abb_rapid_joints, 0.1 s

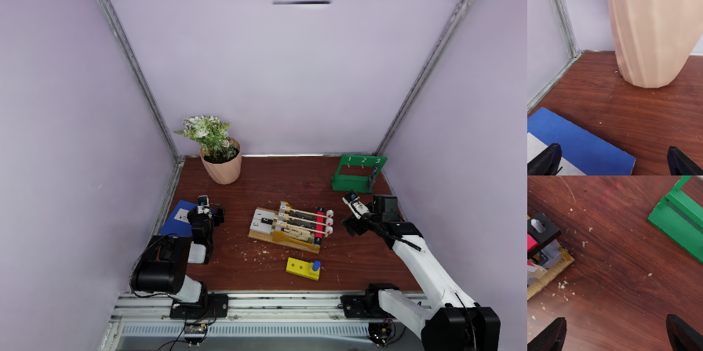R joints 2 59 41 -33 -9 -30, 287 -273 138, 62 17 -77, 48 -85 21, 86. L joints -3 87 13 58 -14 1, 358 325 95, 94 19 -28, 17 -98 -8, 86. Camera -123 67 884, 64 1 -77, 0 -100 -1
T_ROB_R: MoveAbsJ [1.5,58.7,41.1,-32.9,-9.2,-30.1], vmax, fine, tool0;
T_ROB_R: g_MoveTo 86.2;
T_ROB_L: MoveAbsJ [-3.5,86.7,12.7,57.8,-13.7,1.1], vmax, fine, tool0;
T_ROB_L: g_MoveTo 86.2;

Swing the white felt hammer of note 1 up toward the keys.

T_ROB_R: MoveAbsJ [1.0,67.2,56.9,-57.6,-19.5,-48.8], vmax, fine, tool0;
T_ROB_R: g_MoveTo 76.8;
